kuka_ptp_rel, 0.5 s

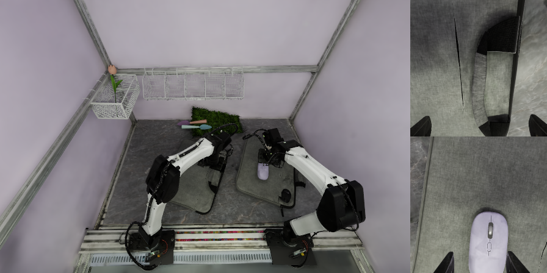R joints 16 85 67 -50 7 23, 333 -243 131, 38 -4 -93, -18 -98 -4, 46. L joints -48 116 102 -70 -3 -22, 304 27 104, 8 -2 -100, -36 -93 -1, 88. Camera -119 72 875, 64 -1 -77, -2 -100 0

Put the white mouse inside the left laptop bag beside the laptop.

R: PTP_REL {A1 -0.07, A2 0.15, A3 0.16, A4 -0.23, A5 0.01, A6 -0.18}
R: GRIP(46.3)
L: GRIP(87.9)
